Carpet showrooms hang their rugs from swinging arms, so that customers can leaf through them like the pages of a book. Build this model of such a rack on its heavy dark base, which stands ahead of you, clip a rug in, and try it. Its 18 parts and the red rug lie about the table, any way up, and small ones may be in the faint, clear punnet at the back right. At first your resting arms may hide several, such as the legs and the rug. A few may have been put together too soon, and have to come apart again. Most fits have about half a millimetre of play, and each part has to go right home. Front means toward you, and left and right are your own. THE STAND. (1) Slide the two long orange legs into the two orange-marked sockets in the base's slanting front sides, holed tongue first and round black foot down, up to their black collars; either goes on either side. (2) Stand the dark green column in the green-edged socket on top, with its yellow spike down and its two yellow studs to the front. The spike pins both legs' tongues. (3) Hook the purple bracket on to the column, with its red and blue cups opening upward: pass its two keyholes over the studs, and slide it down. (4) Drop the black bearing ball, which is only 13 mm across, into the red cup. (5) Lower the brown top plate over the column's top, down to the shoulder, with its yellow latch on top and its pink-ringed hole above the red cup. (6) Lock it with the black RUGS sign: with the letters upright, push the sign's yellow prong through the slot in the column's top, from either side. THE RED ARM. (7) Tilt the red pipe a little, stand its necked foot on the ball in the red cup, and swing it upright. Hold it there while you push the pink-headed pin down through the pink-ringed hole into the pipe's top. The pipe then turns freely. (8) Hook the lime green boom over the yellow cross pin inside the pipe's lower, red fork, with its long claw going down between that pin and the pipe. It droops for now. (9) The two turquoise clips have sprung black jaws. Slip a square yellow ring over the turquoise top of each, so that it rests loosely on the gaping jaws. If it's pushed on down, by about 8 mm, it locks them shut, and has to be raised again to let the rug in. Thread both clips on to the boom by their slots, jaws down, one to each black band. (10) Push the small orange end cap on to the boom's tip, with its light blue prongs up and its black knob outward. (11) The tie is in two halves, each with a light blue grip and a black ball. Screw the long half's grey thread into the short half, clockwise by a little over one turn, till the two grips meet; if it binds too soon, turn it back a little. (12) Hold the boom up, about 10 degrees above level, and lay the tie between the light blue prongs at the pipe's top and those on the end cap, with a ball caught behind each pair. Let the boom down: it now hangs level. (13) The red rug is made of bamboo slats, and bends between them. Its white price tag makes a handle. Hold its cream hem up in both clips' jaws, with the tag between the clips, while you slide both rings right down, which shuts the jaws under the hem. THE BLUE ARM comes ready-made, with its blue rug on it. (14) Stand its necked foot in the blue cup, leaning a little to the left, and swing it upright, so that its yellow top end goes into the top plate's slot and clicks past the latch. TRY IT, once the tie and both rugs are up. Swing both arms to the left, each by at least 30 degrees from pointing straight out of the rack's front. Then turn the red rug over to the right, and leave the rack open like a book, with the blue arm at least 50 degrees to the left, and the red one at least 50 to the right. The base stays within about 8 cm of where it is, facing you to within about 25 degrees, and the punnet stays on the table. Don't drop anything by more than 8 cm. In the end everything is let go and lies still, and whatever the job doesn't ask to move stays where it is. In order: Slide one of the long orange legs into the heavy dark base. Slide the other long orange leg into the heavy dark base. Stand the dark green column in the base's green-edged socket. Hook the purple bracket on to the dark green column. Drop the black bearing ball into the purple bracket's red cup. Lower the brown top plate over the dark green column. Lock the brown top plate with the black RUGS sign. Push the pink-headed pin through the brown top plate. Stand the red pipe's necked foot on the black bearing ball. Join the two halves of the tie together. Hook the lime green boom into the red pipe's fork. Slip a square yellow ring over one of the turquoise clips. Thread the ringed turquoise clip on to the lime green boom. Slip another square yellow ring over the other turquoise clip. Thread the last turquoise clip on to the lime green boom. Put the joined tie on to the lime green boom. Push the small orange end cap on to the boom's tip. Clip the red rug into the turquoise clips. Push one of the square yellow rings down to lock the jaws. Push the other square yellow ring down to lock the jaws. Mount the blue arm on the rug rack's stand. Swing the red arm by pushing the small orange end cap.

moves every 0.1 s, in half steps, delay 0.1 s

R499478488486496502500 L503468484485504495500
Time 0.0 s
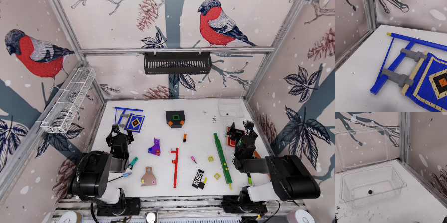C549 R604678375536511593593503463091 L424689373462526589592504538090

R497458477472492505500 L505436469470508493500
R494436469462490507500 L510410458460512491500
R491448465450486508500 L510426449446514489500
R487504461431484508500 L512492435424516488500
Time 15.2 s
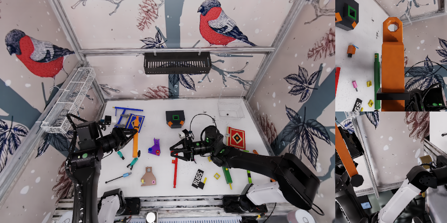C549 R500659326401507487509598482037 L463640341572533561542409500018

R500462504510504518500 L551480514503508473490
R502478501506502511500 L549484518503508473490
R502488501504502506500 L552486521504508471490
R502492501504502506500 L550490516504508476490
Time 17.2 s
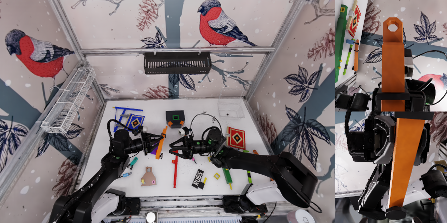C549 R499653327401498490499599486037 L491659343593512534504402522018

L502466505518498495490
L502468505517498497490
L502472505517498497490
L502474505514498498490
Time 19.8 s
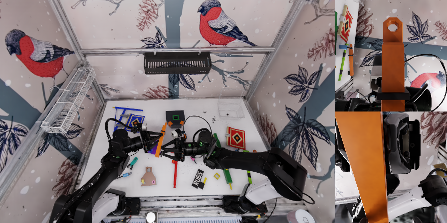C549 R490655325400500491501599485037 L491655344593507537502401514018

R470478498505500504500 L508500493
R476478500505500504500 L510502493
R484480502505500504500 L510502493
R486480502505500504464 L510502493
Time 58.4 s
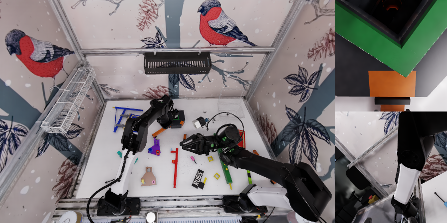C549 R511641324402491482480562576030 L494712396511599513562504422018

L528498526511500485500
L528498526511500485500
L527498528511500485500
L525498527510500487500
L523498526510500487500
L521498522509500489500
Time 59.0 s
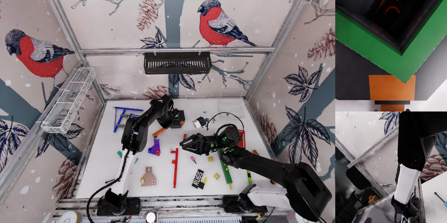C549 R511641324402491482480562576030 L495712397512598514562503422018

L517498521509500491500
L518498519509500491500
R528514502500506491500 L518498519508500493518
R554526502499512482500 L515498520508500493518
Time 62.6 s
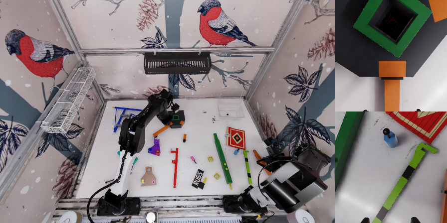C549 R617690328467585541590517539034 L496701397517597518562504422035

R553532495495518487500
R542530495496516489505
R532532492496514494505
R528532491495514498500
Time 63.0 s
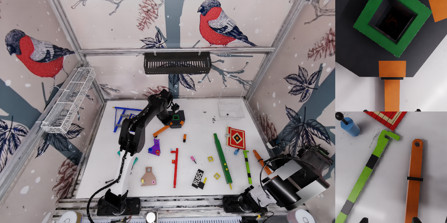C549 R628693329481589542594504533038 L496701397517597518562504422035

R524530491496514500500
R517526492497512501500
R509522491497512503500
R504522491497510503500
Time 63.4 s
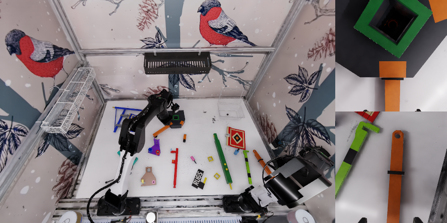C549 R634695329488590543596499529039 L496701398517597518562504422035

R502522490496510505500
R502524490498510505500
R502524490497510507500
R496520489497508507500
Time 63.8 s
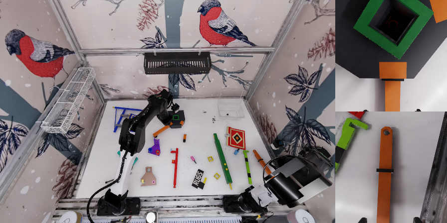C549 R637697329493590543596495527039 L496702398517597518562504422035

R490518489496508509500
R485514489498506510500
R483514488497506512500
R481514489497506512500
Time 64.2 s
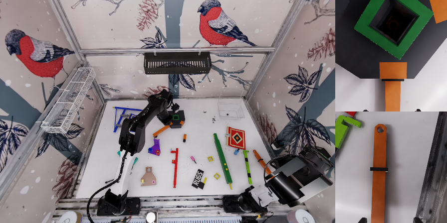C549 R638697329494590543596494526039 L496701398517597518562504422035

R481514489497506512500
R483512490498504510500
R487506494499502508500
R491502496499502506500
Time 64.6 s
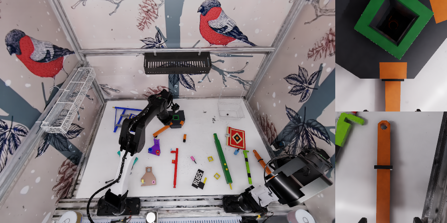C549 R637699328493591542597497524039 L496701398517597518562504422035

R492502499
R494500499
R496500500
hold
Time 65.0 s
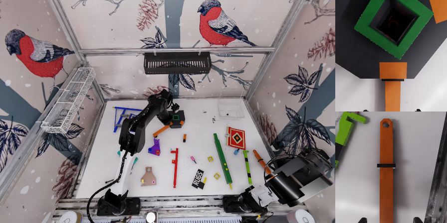C549 R636699328491591541597499523039 L496701398517597518562504422035

hold
hold
hold
R496524514
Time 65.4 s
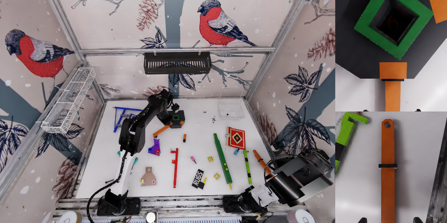C549 R636699328491591541597499523039 L496701398517597518562504422035

R493548525
R493564534
R504558539502498495500
R517540536505500489500
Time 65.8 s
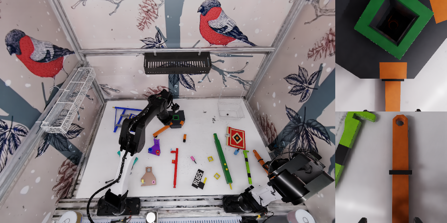C549 R632707329486591540597505524039 L496701398517597518562504422035

R522530534506502487500
R520524529506502487500
R517522525503500488500
R516520523502500490500
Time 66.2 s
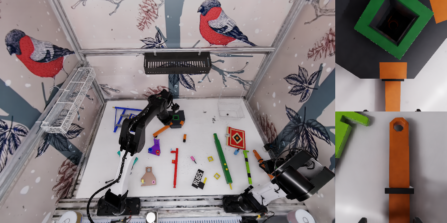C549 R632713333487590541597504523039 L496701398517597518562504422036

R514512517502500490500
R513512515501500492500
R511512514501500492500
R510514516500500491500
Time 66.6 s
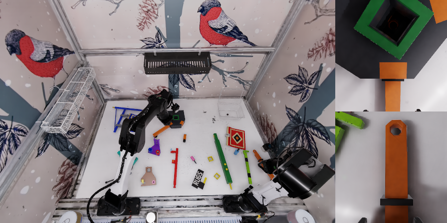C549 R632715334487590541597503523039 L496701398517597518562504422036

R512510512500500491500
R515502507500500491500
R514502502499500493462
R513500501499500493462
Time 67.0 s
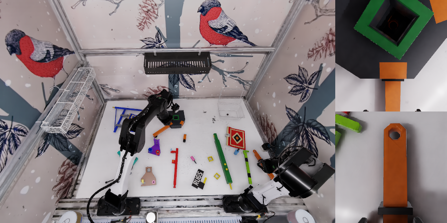C549 R633716336488590542597502523028 L496701398517597518562504422036

R511500500499500493483
R513500501499500493483
R513500501499500493483
R510500502499500493490
R510500502499500493490
R509500500498500495490
R510500498498500495490
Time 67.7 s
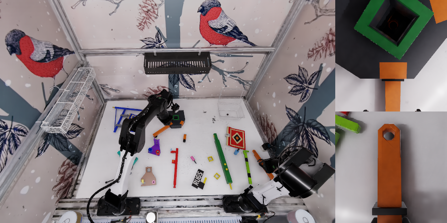C549 R633716336488590542597502523018 L496701398517597518562504422036

R507500499
R507500499
R505500498
R504500500
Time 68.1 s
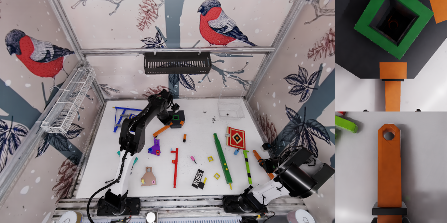C549 R633716336489590542597501523018 L496701398517597518562504422036

hold
hold
hold
hold
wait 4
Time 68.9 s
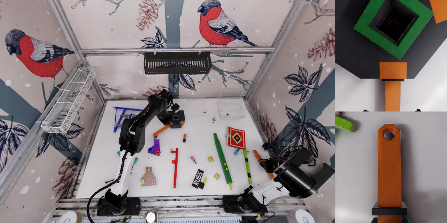C549 R634716336490590542597500523018 L496701398517597518562504422036

hold
hold
R496470500 L513494491509498491500
R492442503 L528490482516496479500
R475420506502494501490 L533482475521496472500
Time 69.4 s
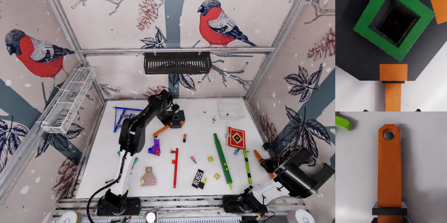C549 R635715335491591541597499523018 L496704397517597518563503422036

R452408514505488502490 L543452491531494466500
R435416512506486507490 L551430508538494464500
R423424509504484511490 L556432508538494464500
R419428510503484512490 L552442501534494467500
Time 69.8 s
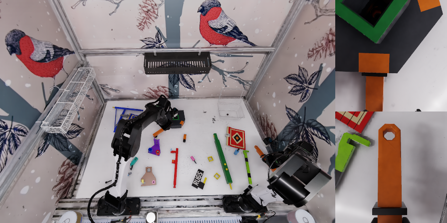C549 R631703337492591541596495529018 L497704392526593526566502425036

R415426512503484512490 L547450497532494468500
R434444510504490511490 L539454502525496474500
R434446510504490511490 L539450502526496472500
R429446512504490511490 L540446503528494471500
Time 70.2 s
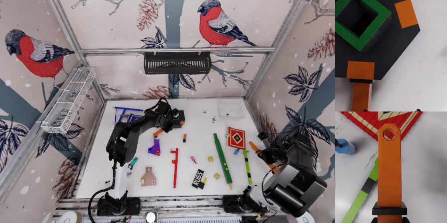C549 R622694339487591540593497537018 L501703391535587535568503427036

R418434520505486509490 L541448492529494469500
R438442516507490510490 L539448496525496474500
R437448518505490509490 L540444498526496472500
R430456519504490511490 L538442499528496471500
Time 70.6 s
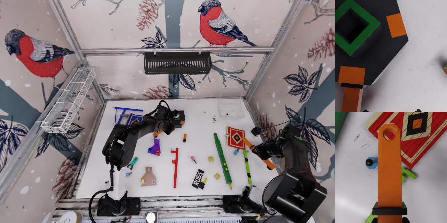C549 R612687342483591539589497545018 L504702389541581543570502429036

R413450527505484509490 L537446490529496469500
R436456521507490510490 L534446493525498474500
R437462524507492510490 L530446502521498479500
R430468530507490510490 L523448508516498483500
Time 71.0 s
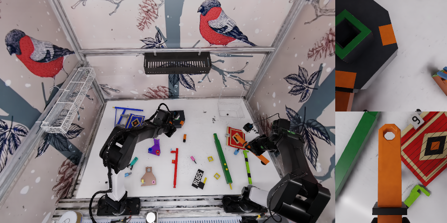C549 R602683346479591536585499553018 L506701387546574549572501430036

R412468539507484510490 L518454504515500487500
R437472533507490508490 L516458498511500490500
R443484540507492508490 L512462497510502492500
R439494547507490508490 L512466497508502493500
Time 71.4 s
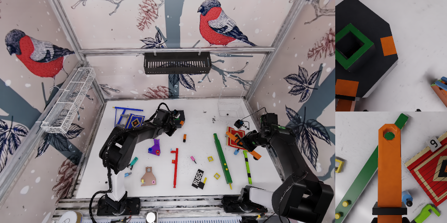C549 R591681349474591533579500561018 L508698388549570552572501431036

R423498560509486509490 L507480499506500496500
R442492551511490509490 L503496497
R447496555514492508490 L499506497
R442500560514490508490 L498506499
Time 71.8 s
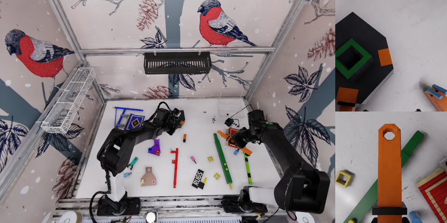C549 R582684355471591530574501567018 L509694388551566555572502431036

R429508569514486508490 L497504501
R444500556514490508490 L497504501
R448502558514492508490 L497504501
R445506563516490509490 L497504501
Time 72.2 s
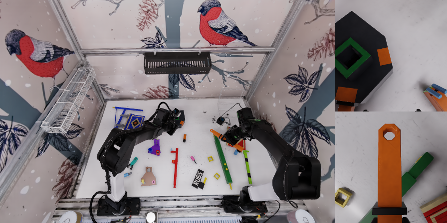C549 R574688361469591528569501572018 L509694388551566555572502431036

R431518570513486510490 L497504501
R444510556513490510490 L498504499
R448508558513490510490
R443510562515490511490 L498504499
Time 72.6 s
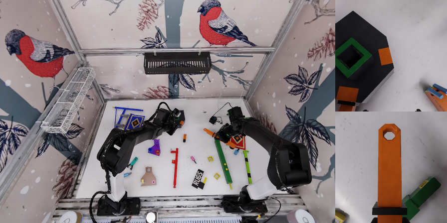C549 R567695367467591526565501576018 L509694388550567555572502431036

R434522569513486510490 L500504500
R446514552510490511490
R448512553512490512490
R444512560514490513490
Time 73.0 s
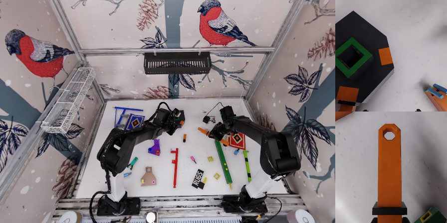C549 R561701374466591525560501580018 L509694388550567555572502431036

R432524568512486512490
R442516551510488511490
R444514547510488511490
R446508546512488512490
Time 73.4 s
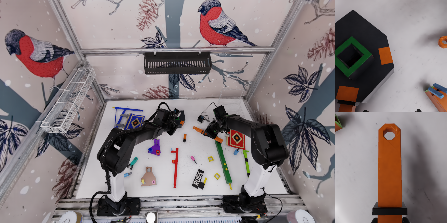C549 R555708381465590524556500583018 L509694388550567555572502431036

R444510552511488514490
R447512544509488513490
R454506534508490512490
R456510524506490511490
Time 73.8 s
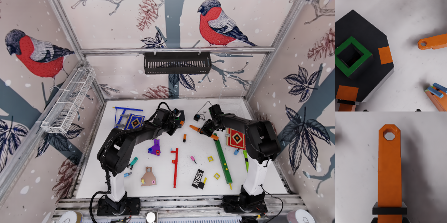C549 R550711387463589525554498584018 L509694388550567555572502431036

R457512518504492511490
R458514516502492510490
R459514514502494510490
R459510512501494512490
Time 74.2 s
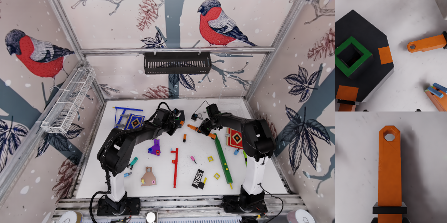C549 R547713390463589526552497585018 L509694388550567555572502431036

R465506510501496512490
R464494517504498511490
R467488516504498511490
R470488513504498511490
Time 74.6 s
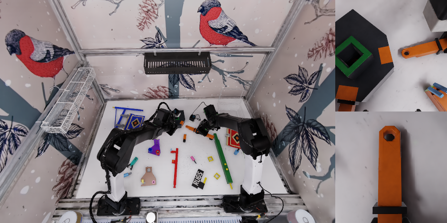C549 R545716390463590524551498586018 L509694388550567555572502431036

R478488510504498511490
R481488509504498511490
R481488509504498511490
R481488509502498510490
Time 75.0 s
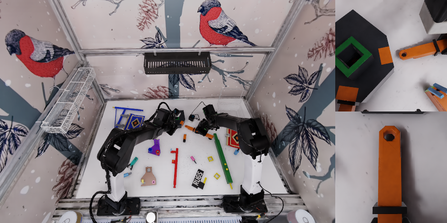C549 R544716391462589525551498586018 L509694388550567555572502431036

R481488507502498510490
R483490503500498509490
R487494499501498507490
R492496499
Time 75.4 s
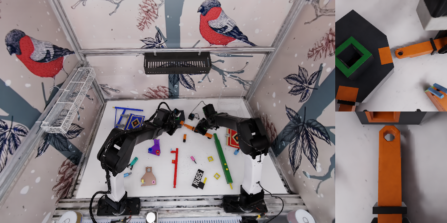C549 R542715392460588526551498586018 L509694388550567555572502431036

R496498498
hold
hold
hold
